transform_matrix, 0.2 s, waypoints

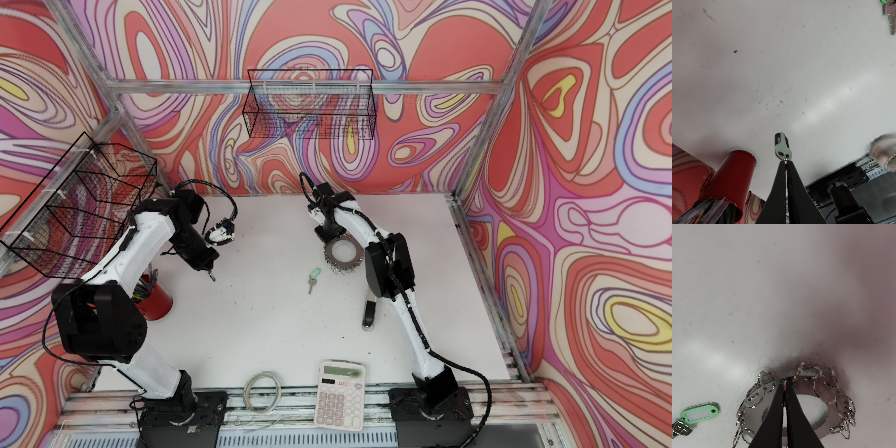R 494 -58 43, 23 10 -97, 62 -78 7, 2. L 317 277 161, 5 -6 -100, -64 -77 1, 1. Camera -121 -65 873, 63 -1 -77, -2 -100 0
right matrix: 0.750 0.619 0.234 0.494 0.614 -0.783 0.102 -0.058 0.247 0.067 -0.967 0.043; gripper: 0.002
left matrix: 0.765 -0.642 0.049 0.317 -0.639 -0.767 -0.058 0.277 0.075 0.013 -0.997 0.161; gripper: 0.001

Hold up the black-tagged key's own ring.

right matrix: 0.755 0.614 0.231 0.496 0.612 -0.786 0.089 -0.053 0.236 0.074 -0.969 0.026; gripper: 0.000
left matrix: 0.769 -0.638 0.050 0.318 -0.635 -0.770 -0.058 0.278 0.075 0.013 -0.997 0.160; gripper: 0.000
